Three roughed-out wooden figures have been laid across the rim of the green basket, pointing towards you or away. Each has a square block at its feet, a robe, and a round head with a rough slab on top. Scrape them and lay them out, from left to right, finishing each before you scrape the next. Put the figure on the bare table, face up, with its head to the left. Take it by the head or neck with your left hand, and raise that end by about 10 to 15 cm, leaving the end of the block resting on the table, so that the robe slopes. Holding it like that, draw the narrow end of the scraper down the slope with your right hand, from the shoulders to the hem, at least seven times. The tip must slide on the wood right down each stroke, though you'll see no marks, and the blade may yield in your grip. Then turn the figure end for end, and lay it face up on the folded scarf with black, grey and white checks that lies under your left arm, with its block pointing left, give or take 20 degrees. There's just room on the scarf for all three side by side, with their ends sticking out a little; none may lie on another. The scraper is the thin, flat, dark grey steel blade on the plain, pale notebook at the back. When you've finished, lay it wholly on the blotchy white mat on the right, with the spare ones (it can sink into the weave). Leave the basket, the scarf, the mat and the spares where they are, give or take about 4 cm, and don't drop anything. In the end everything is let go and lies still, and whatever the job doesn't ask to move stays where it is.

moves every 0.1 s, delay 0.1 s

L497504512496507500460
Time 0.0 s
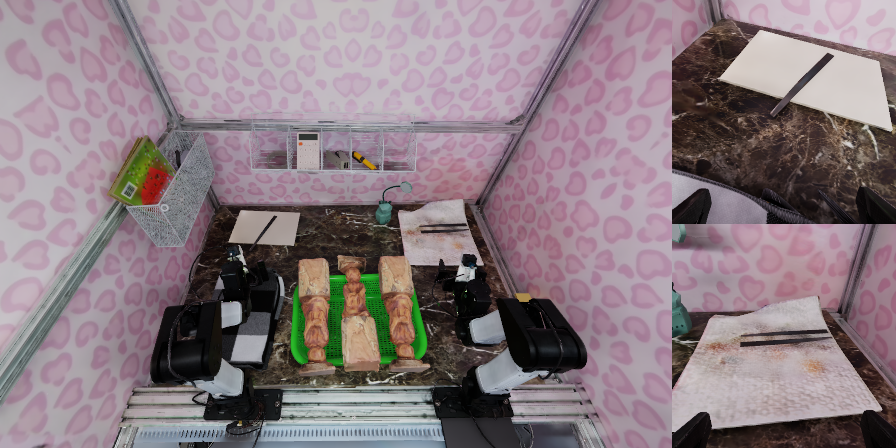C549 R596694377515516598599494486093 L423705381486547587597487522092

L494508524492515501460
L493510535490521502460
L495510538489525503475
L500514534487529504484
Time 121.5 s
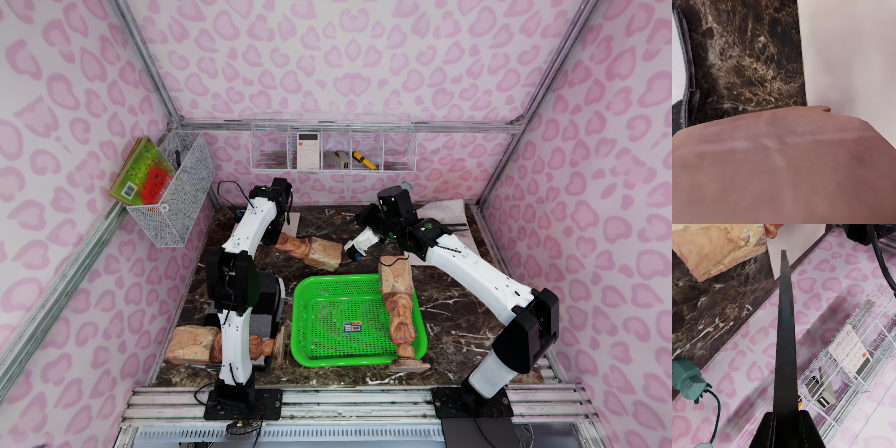C549 R514652386450555567436425514015 L440688398469593522516482597053

R508496496
R505498498
R502501499
R501504500
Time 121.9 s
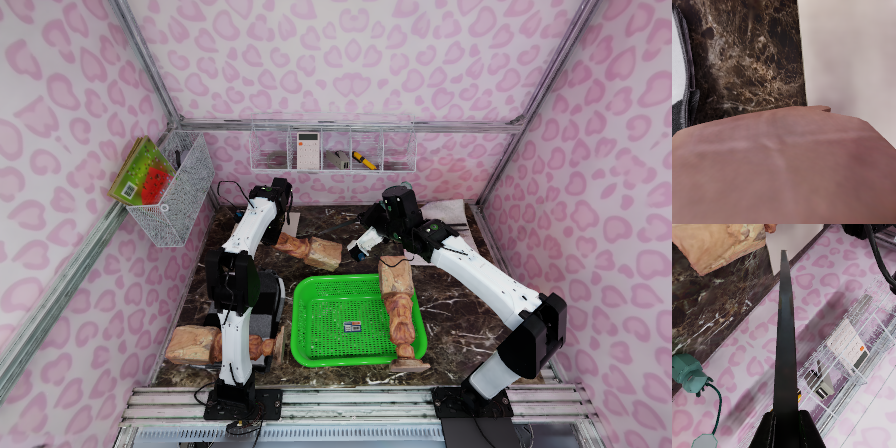C549 R516650385451553569436424514015 L440688398469593522516482597053

R500504500
hold
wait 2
R513502500499503501490 L495486501500502500490
R527502500498506501490 L489472502501505501490
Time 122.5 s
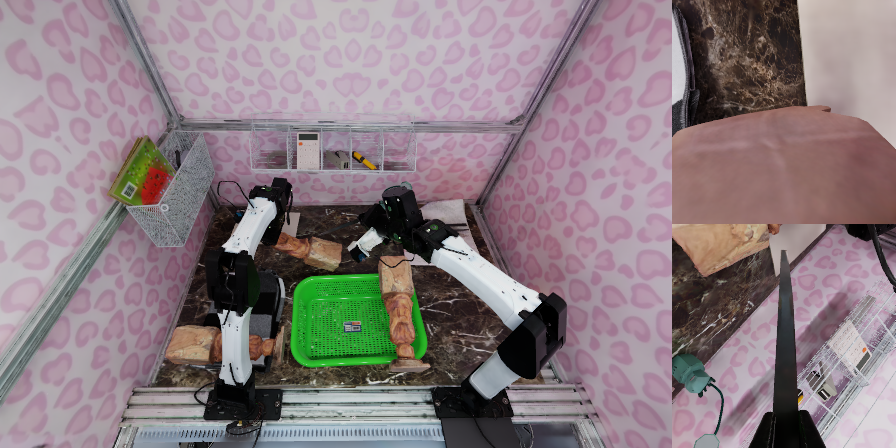C549 R516651385451554568436425514015 L440688398469593522516482597053

R534501500498508502490 L488464504502507501490
R538495499499509504490 L485466508502510502490
R539495497499510505490 L490470512502514500490
R539497498498510505490 L496474516503516499490
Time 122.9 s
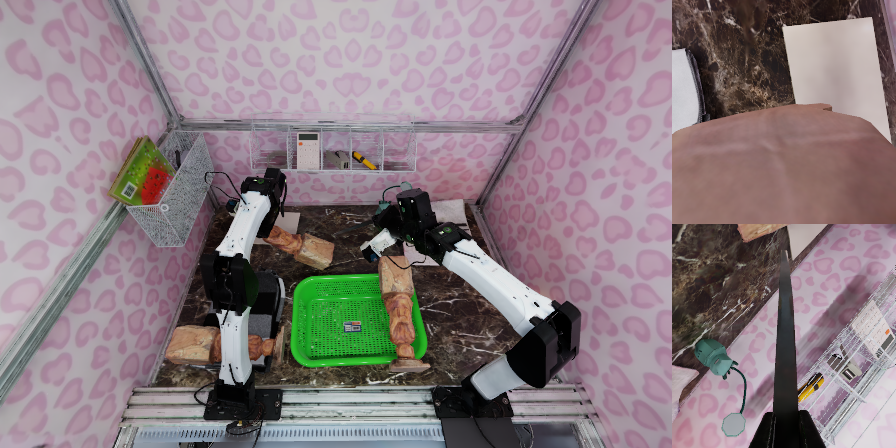C549 R530653385459556572438425522015 L434674399465589527526481595053

R539498498498510505490 L499480520503518498490
R539499498497510505490 L500485522502519498490
R538501497497509505490 L500489523502520498490
R538501497497509506490 L501492524502520498490
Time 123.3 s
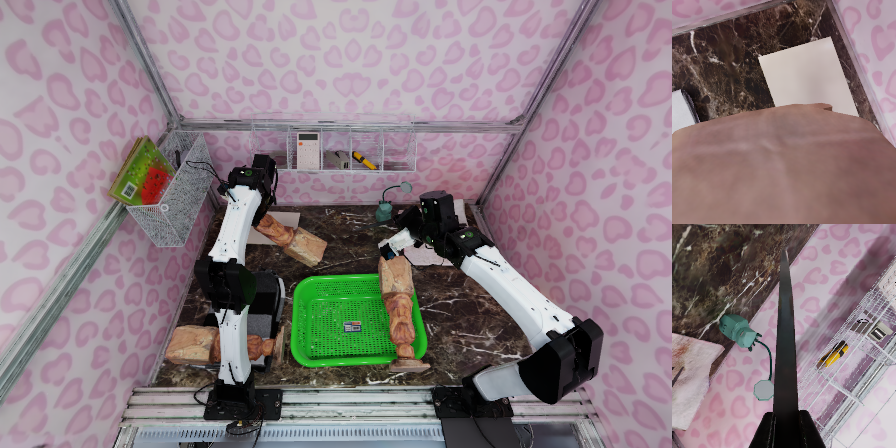C549 R544652385466556576442424530015 L431664402465587536540479589053

R538502497497509506490 L502493523502521497490
R536502497497508506490 L504493524503521497490
R536501497497508506490 L505493523503521496490
R536501496497508506490 L505494522503522496490
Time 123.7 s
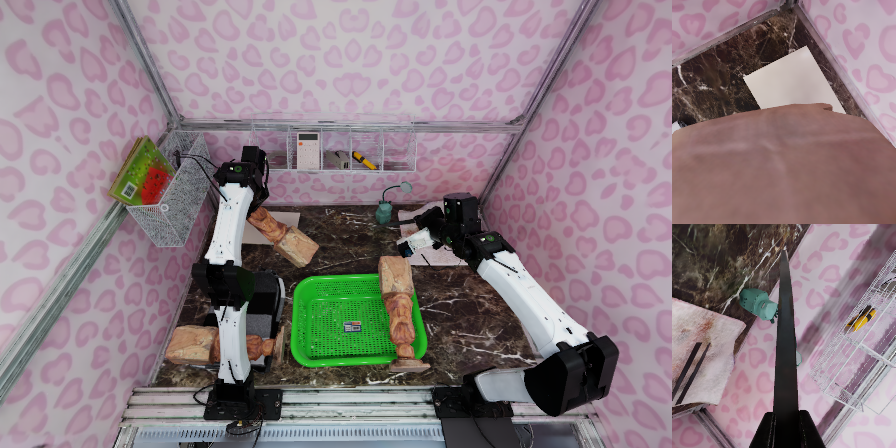C549 R559653385474556578448423538015 L428658405468585543556481581053

R535502496498508506490 L506495522503522496490
R535502496498508506490 L506499519503522496490
R535502497498508507490 L507501518503523496490
R534501498498508507490 L508501517503523496490
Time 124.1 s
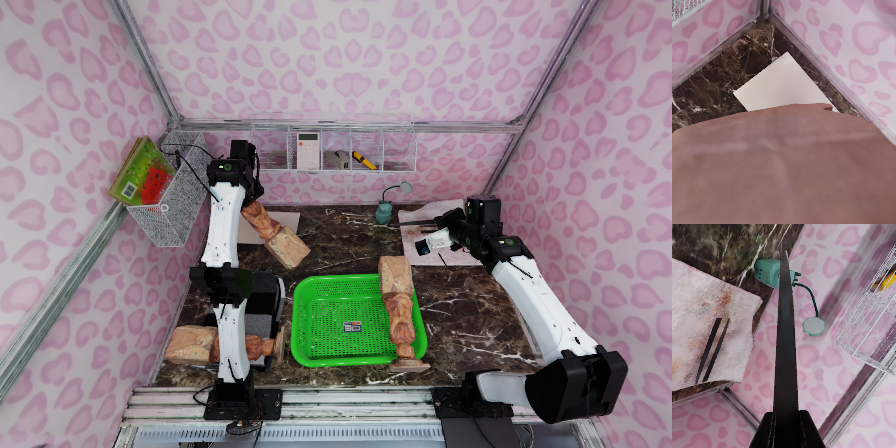C549 R573654385482557580456423545015 L427655407474584547570483569053

R535502497498508507490 L509490515507524496490
R535502497498507507490 L510480513510525495490
R529502497498506506490 L511479511510523495490
R513501498499502505490 L513480508509526495490
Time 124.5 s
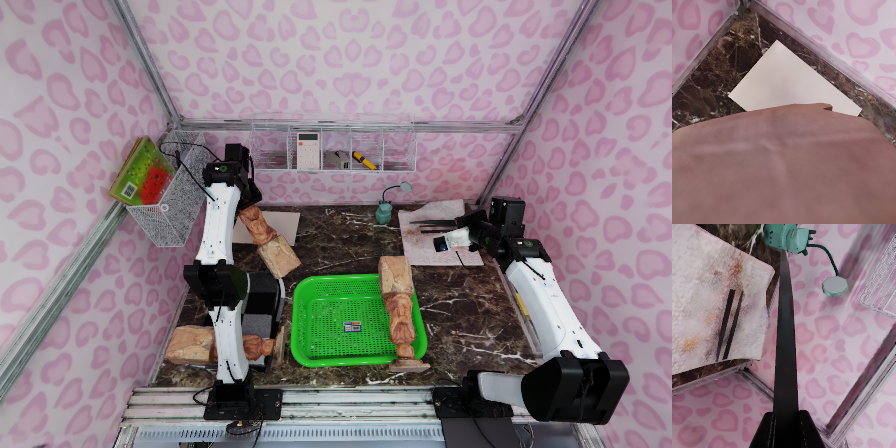C549 R588654384490557581465422551015 L425658408481586547582487556053

R499500499500499504490 L515485506507529496490
R492500500500497504490 L518490501505531496490
R493500500500498503490 L520493497504533496490
R494499500500498503490 L523494493502533496490
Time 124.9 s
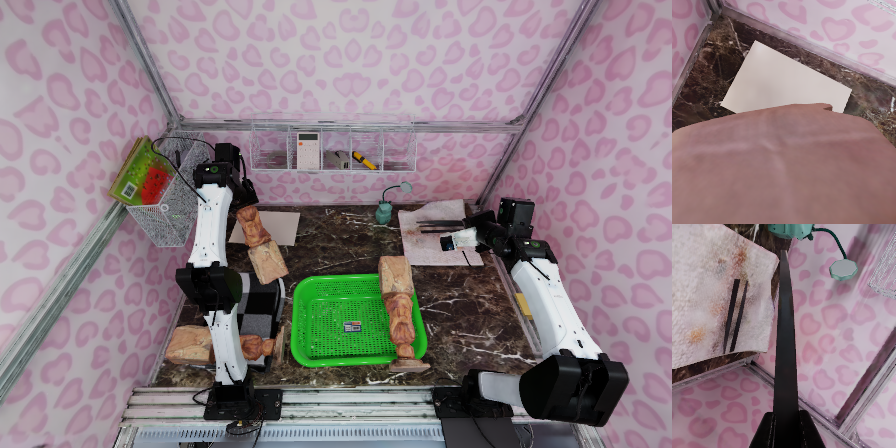C549 R592655384491558581467421552015 L426657406492587549593489535053

R494499500500498503490 L525494490502534495490
R495499500500498503490 L525496487500533495490
R496499500 L525499481498533495490
R497500500 L525502478496532496490
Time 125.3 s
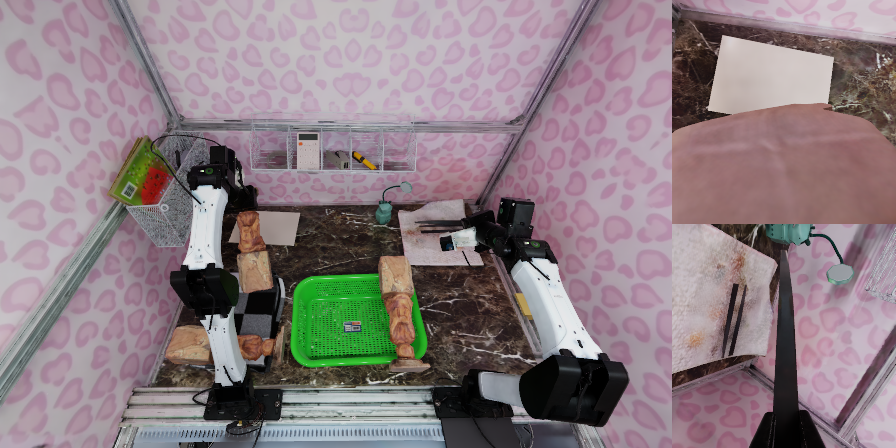C549 R591654384489558581468421552015 L429658402504588547599491508053

L525505476495532496490
L527507475494532497490
L527509475494532497490
L529510475494532498490
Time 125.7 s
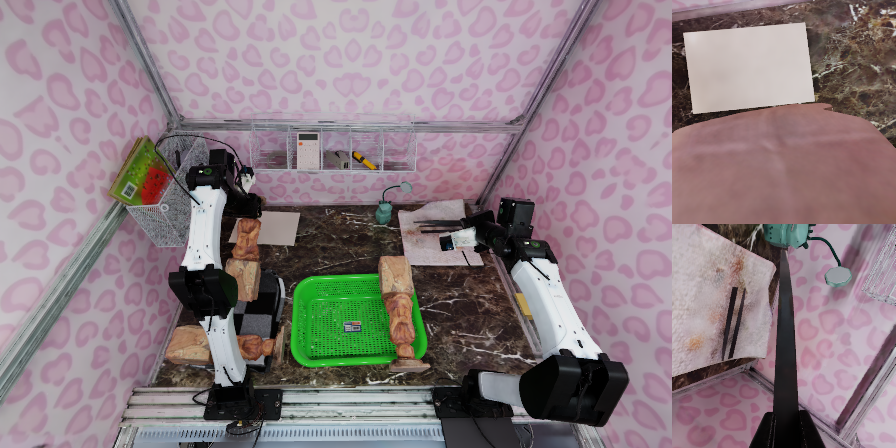C549 R590654384488557581468420552015 L433660396513591539598494481053

L530511476494531499490
L530512477494531500490
L532513478494531501490
L528514477495531501490
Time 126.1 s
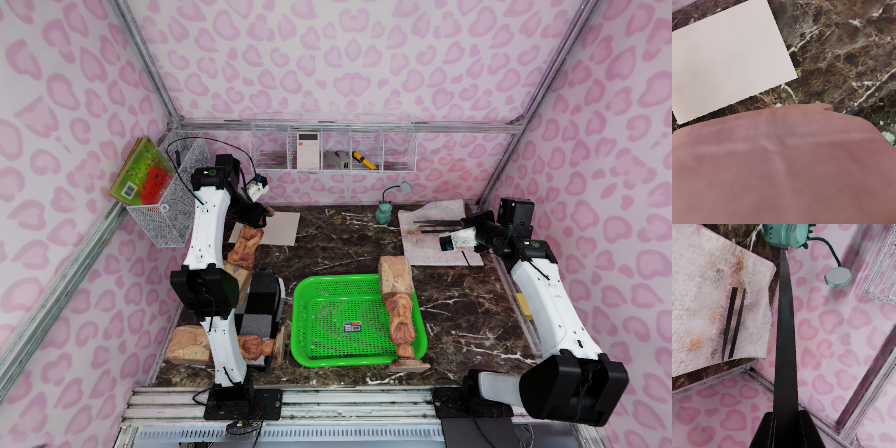C549 R590654384488557581468420552015 L438663391518594529589497455053

L524515476495530502490
L519514473495530503490
L515513471495530503490
L512513466494530504490
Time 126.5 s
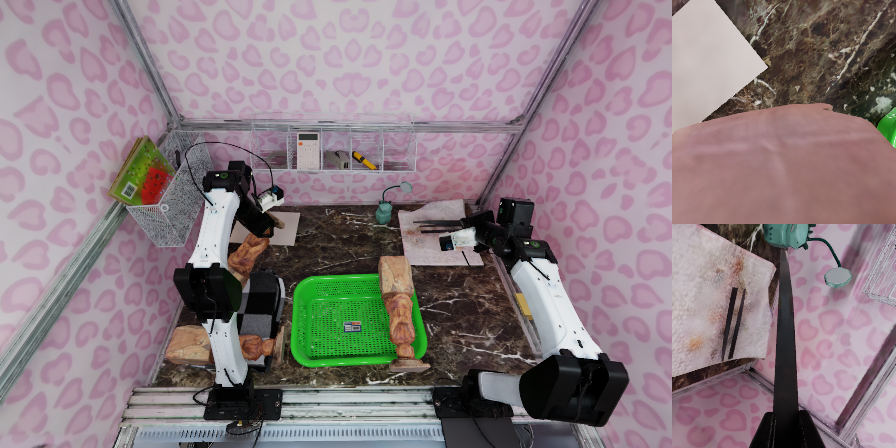C549 R590654384488557581468420552015 L444668386520596520573499432053

L508513461493529505490
L505513457493529506490
L501513454493529507490
L498514453492529508490
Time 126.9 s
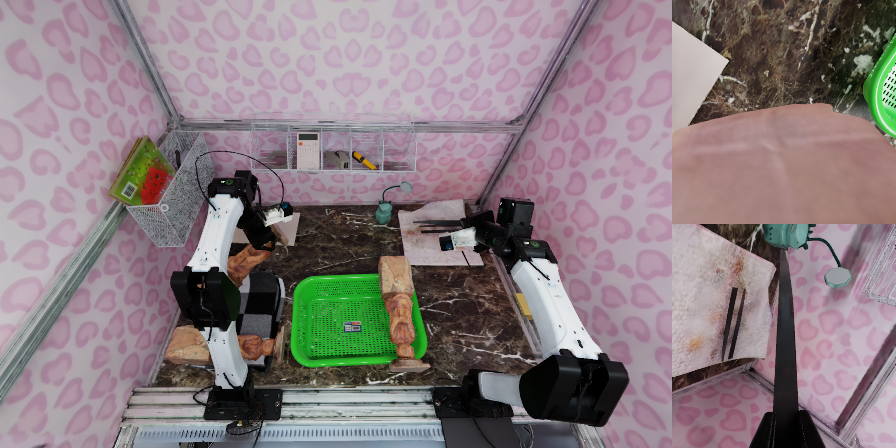C549 R590654384488557581468420552015 L447671377520597511551499414053

L495515453492529509490
L494517452492529509490
L493519451491529509490
L492519451491529510490
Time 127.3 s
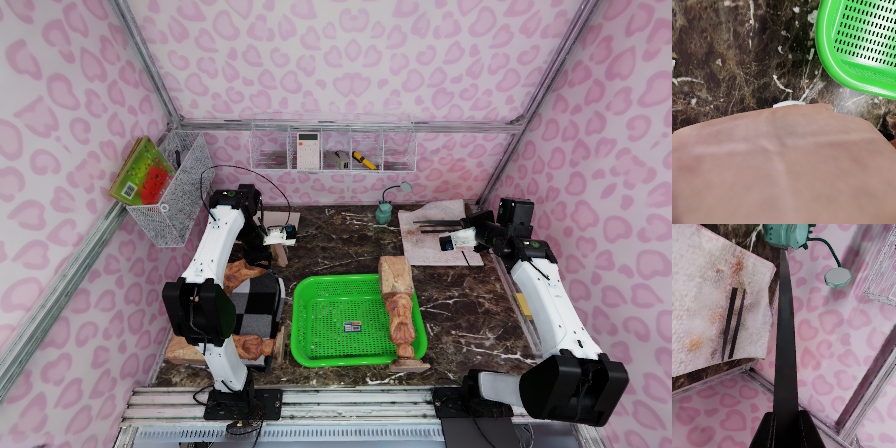C549 R590654384488557581468420552015 L447675363515599501526497404053

L490519452491529510490
L490526455490522510490
L489532458489515509490
L489536462488509508490
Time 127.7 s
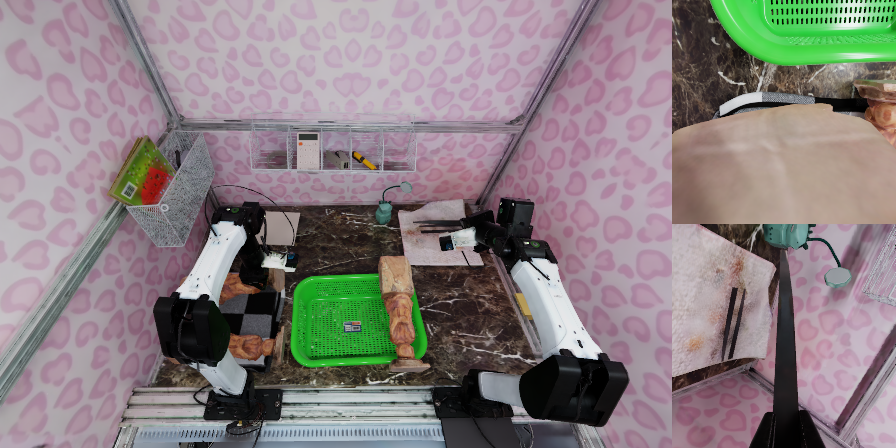C549 R590654384488557581468420552015 L446680350509599493501493400053

L490541472489505507490
L491544481492502506490
L492543488494501506490
L494540492496499503490
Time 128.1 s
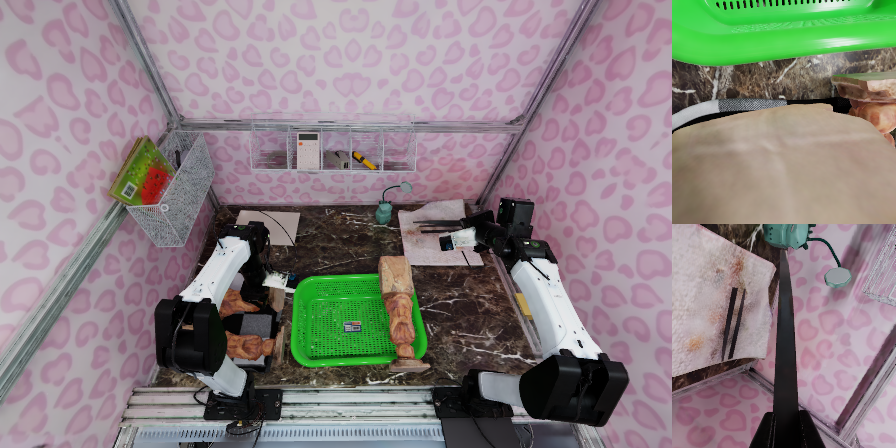C549 R590654384488557581468420552015 L445692342507599485496485401053

L496535494496499502490
L498527494496498501490
L504527494495498496490
L508528493495497493490
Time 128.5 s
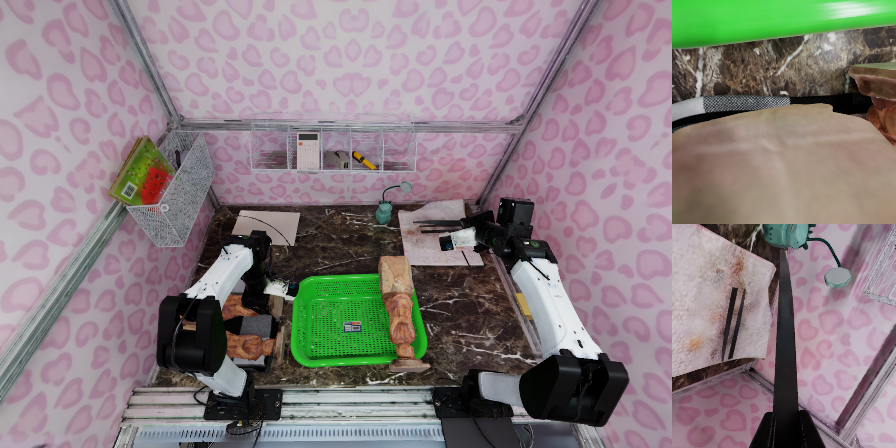C549 R590654384488557581468420552015 L443700342501599486497486401053

L510529493494497491490
L510525493494497491490
L511523494494496490490
L513523493494496489490
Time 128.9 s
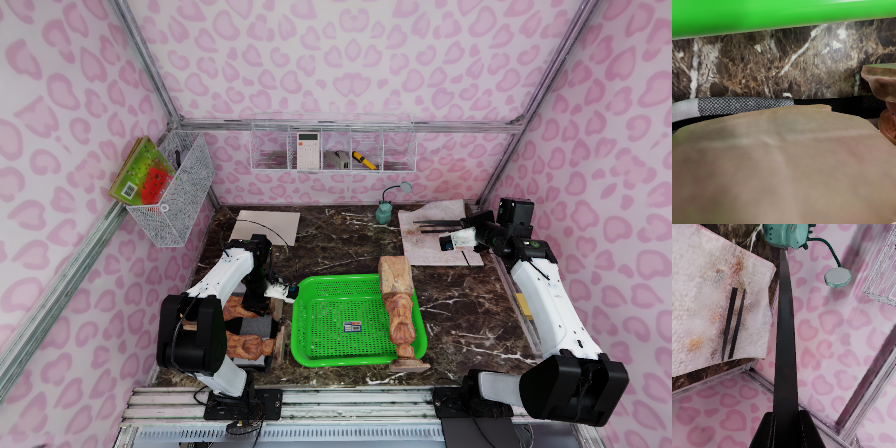C549 R590654384488557581468420552015 L442704342501599487498487401052

L514525492493496487490
L514524492493497487490
L514524492493497487490
L514525490492497487490
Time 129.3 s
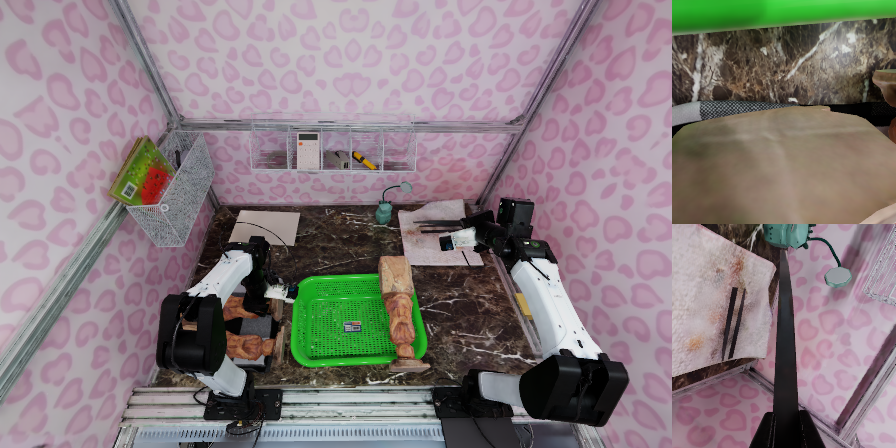C549 R590654384488557581468420552015 L443706342504599489499489401052

L514523490492498488490
L514521490492498489490
L513519489491499490490
L513518489491499490490
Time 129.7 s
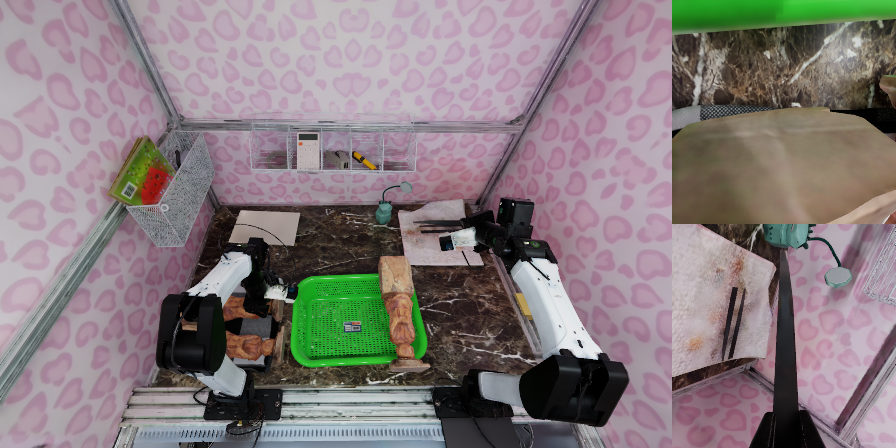C549 R590654384488557581468420552015 L443707342506599489500489401052

L513518489491499490490
L513518489491499490490
L513515490492499490490
L511509491494498491490
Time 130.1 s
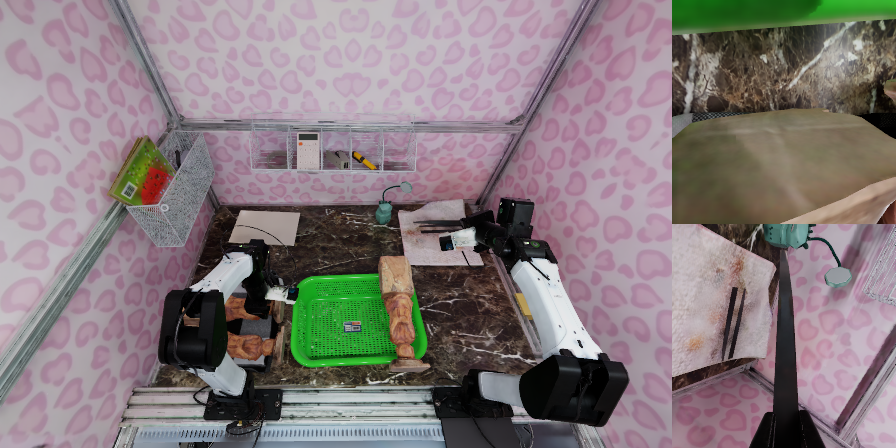C549 R590654384488557581468420552015 L444711342509599486500486401052

L510503491495499493490
L509501491495499494490
L509500491495499495490
L509500491495499496490
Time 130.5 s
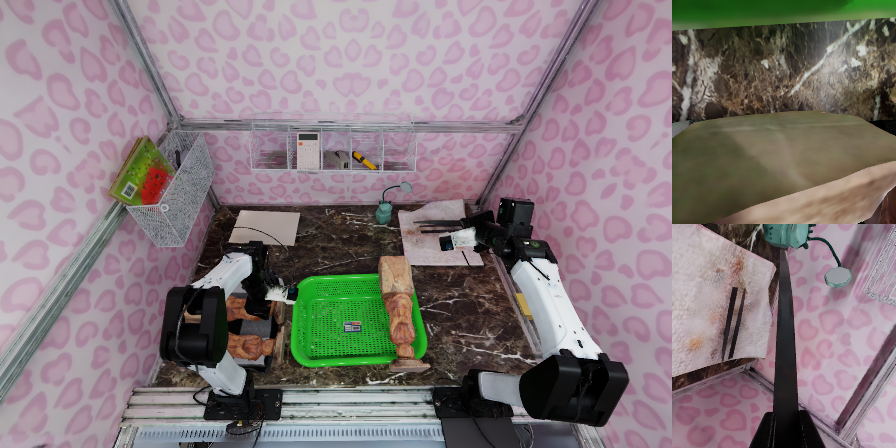C549 R590654384488557581468420552015 L444712342512598486500486401052

L508500491496499496490
L505499492496499498490
L503499493497499499490
L501498494
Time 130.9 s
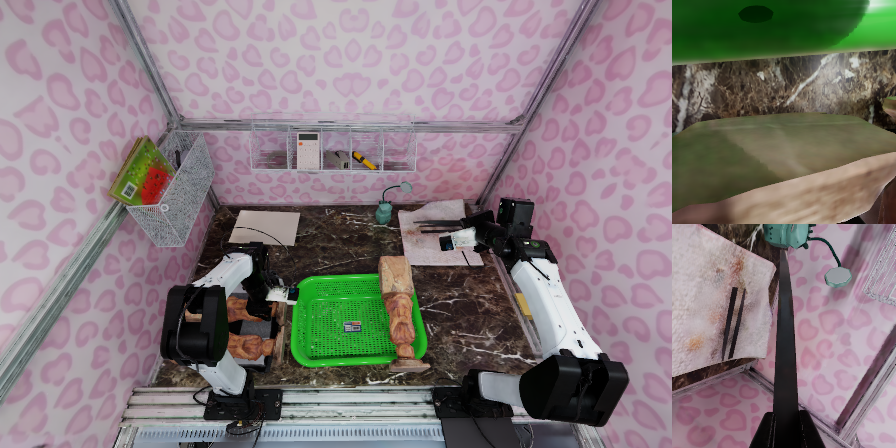C549 R590654384488557581468420552015 L446712341515598484500484401052

L499499495
L498499496
L498499497
L498499497
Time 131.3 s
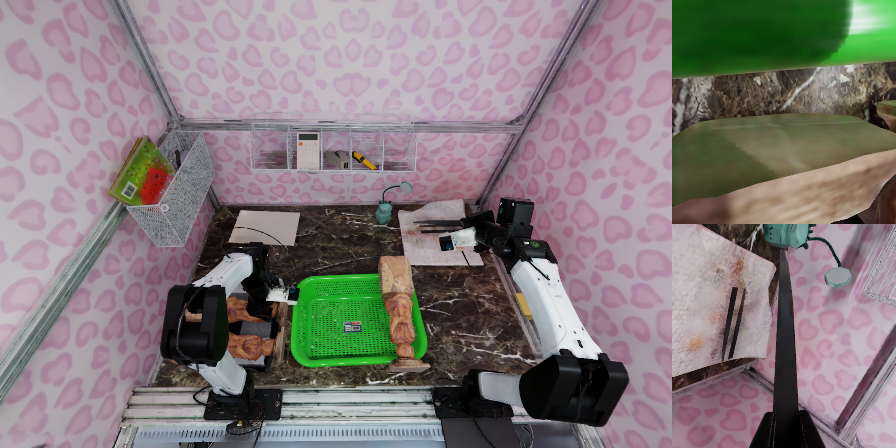C549 R590654384488557581468420552015 L446712341517597483500483401052

L497499498
L497499499
L497499500
L497499500
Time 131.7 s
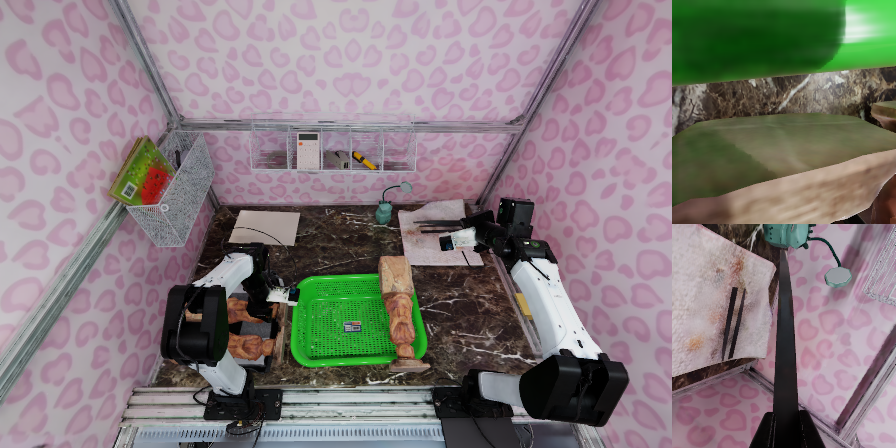C549 R590654384488557581468420552015 L447712340517597482499482402052

L497499500
L497500500
L497500501
L497500501
L497500501
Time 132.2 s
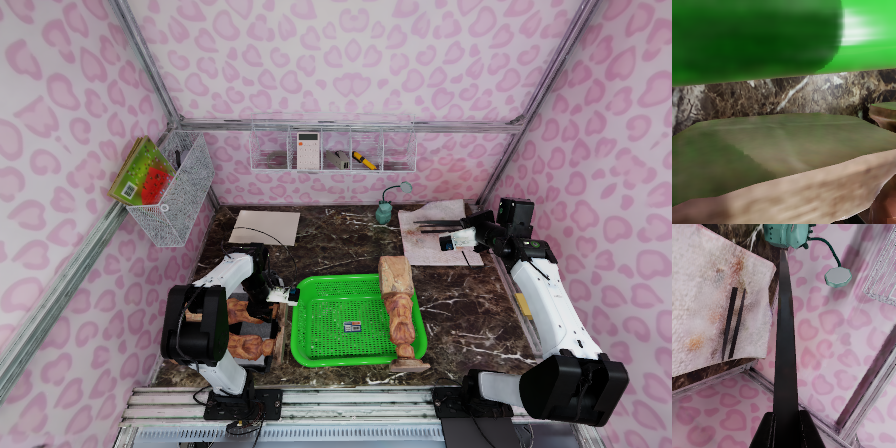C549 R590654384488557581468420552015 L447712340517597482500482402052

L497500501
L497500501
L498500501501501501540
L498499501501501501540
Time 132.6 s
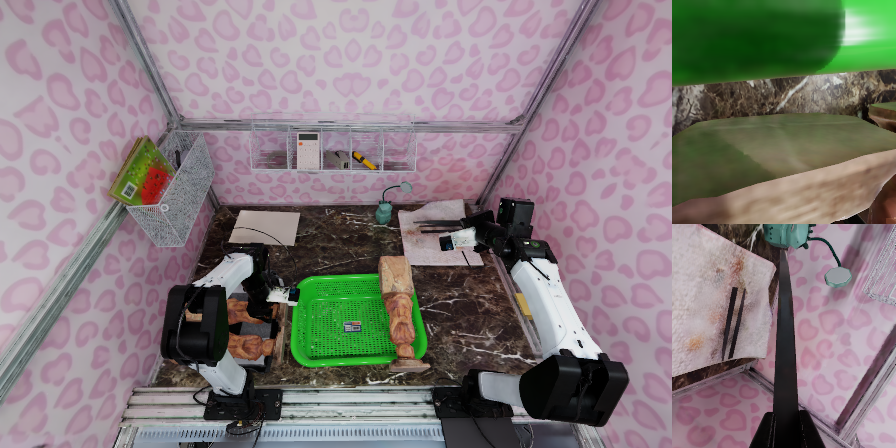C549 R590654384488557581468421552015 L447712339517597481501481402055

L498500503502501501534
L498501510505502501500
L499501512506503500500
L499501512506503500500
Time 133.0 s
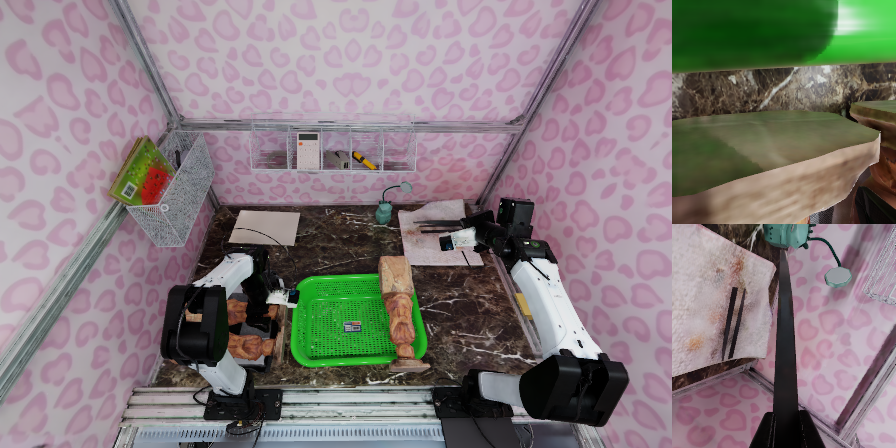C549 R590654384488557581468421552015 L446711337516596477502477403091

L500501511505502500500
L498479511504502500500
L496458511503502500500
L498436509502500499500
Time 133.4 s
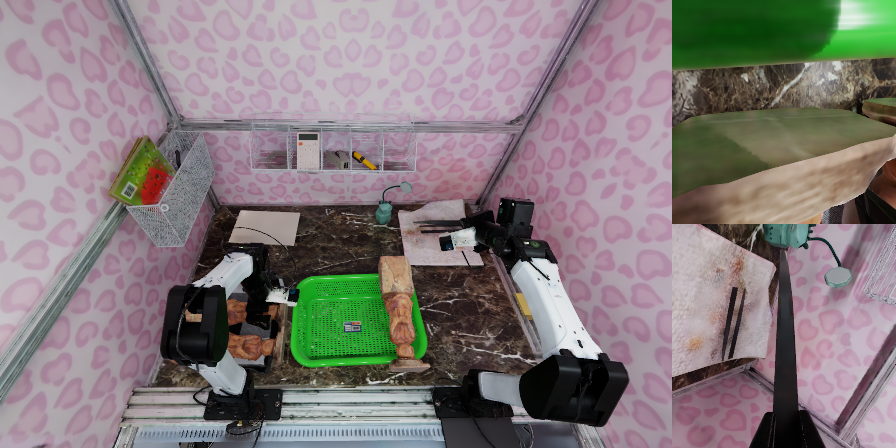C549 R590654384488557581468421552015 L446710340515597481501481402091

L500426502500498499500
L513442489496491498500
L526461482494484497500
L529479480492482497500
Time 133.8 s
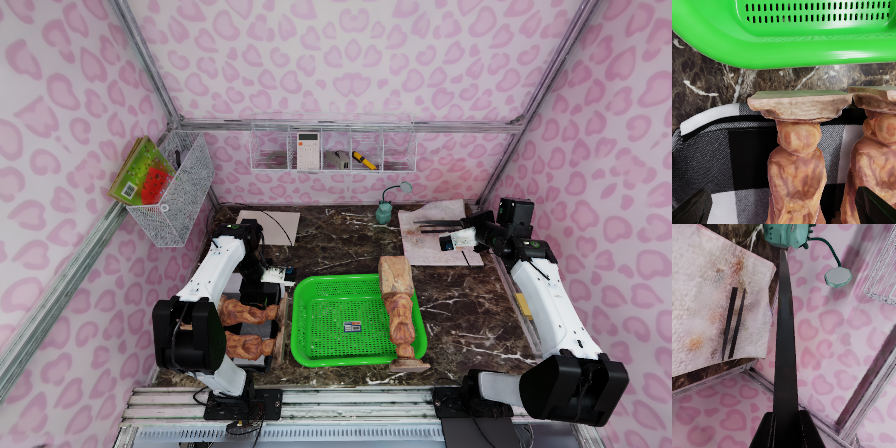C549 R590654384488557581468421552015 L447689345515598490503490401091

L537484485494479496500
L540484491497475495500
L536484495499477496500
L539485496501476495500
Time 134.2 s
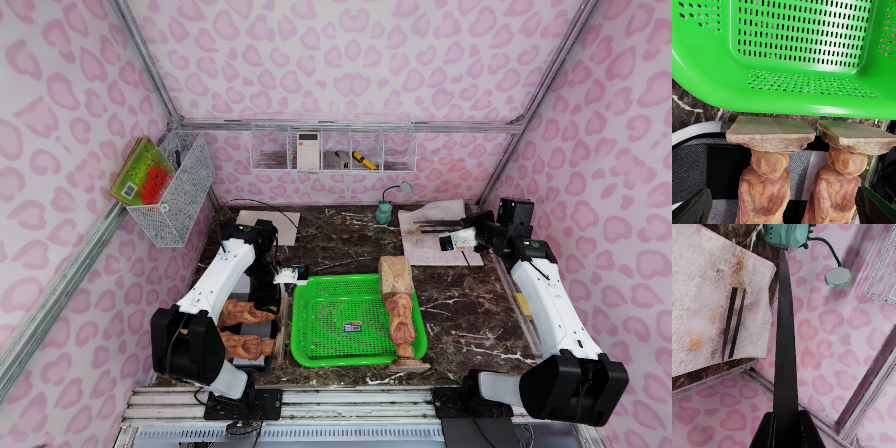C549 R590654384488557581468421552015 L459684339518598489520485403091

L542486499501474495500
L538489501501476495500
L541490500501475495500
L543490501502473495500
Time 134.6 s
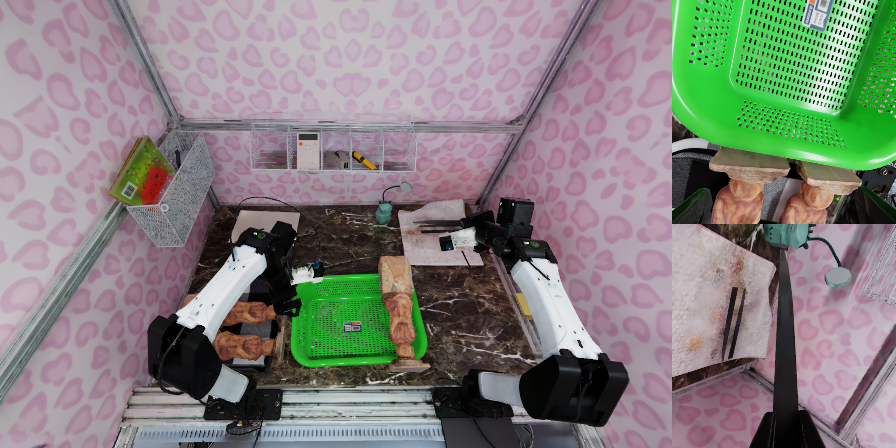C549 R590654384488557581468421552015 L470682337521598494537486408091

L539490502503475495500
L541490501503475496500
L541491503503473496500
L537492504504475497500
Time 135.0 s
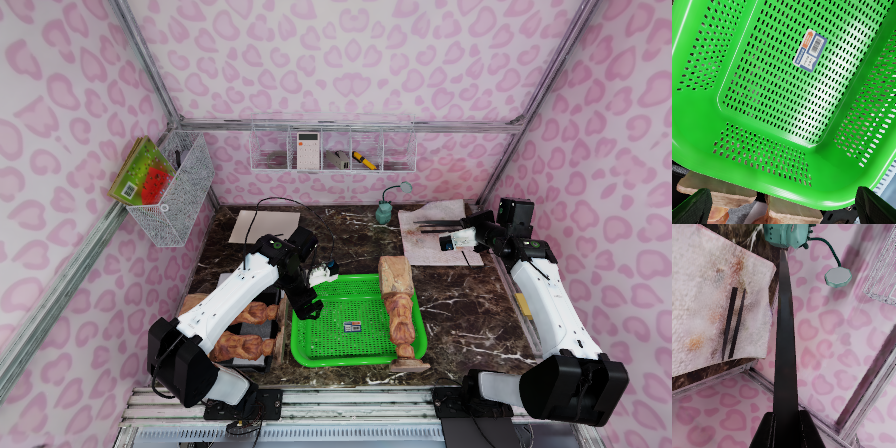C549 R590654384488557581468421552015 L481680334524597498551486415091

L540491505505474497500
L542490507505473497500
L540491508505475497500
L542494508504474497500
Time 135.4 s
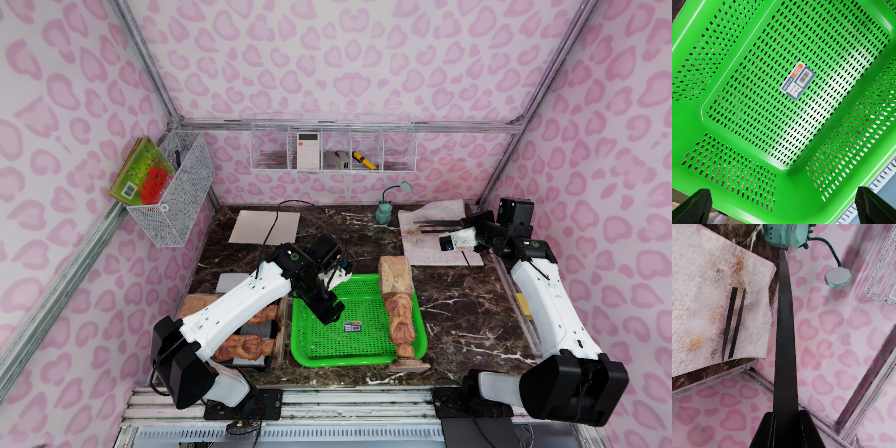C549 R590654384488557581468421552015 L494678330525597506568487427091

L543497507503472498500
L540497507504475498500
L542496506504474498500
L543496506505473498500
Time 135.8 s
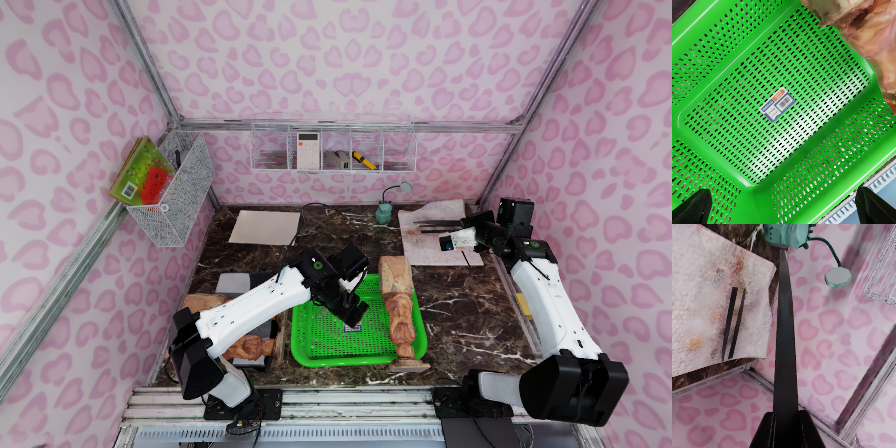C549 R590654384488557581468421552015 L505677328523596512579488440091

L540496507505475498500
L541498505504475499500
L541498505504473499500
L537499505504475499500
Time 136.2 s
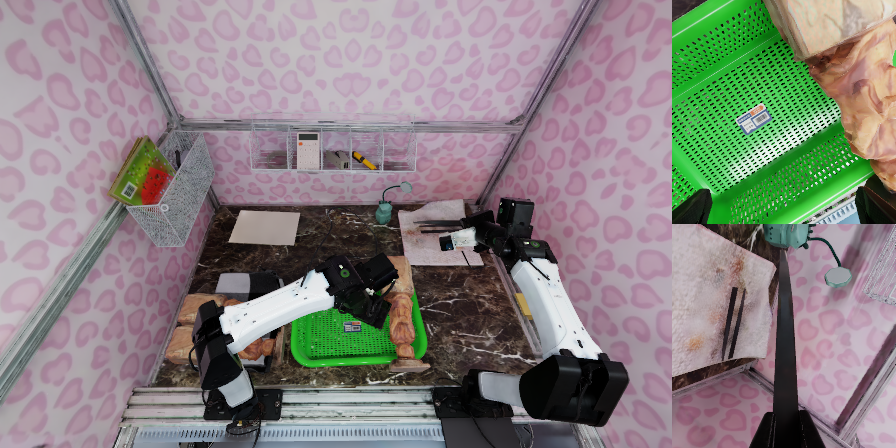C549 R590654384488557581468421552015 L518675327522596519589489456091

L536502501504475500500
L531503501503475502500
L531502502504477502500
L520505503503482502500
